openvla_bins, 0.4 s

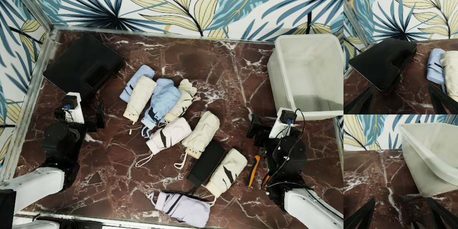R 316 19 709, 16 -71 68, 98 16 -6, 94. L -278 -37 718, 5 -81 59, 100 8 3, 94. Camera 764, 0 -32 -95

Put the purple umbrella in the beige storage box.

125 141 118 118 127 130 255 125 124 126 126 129 105 255
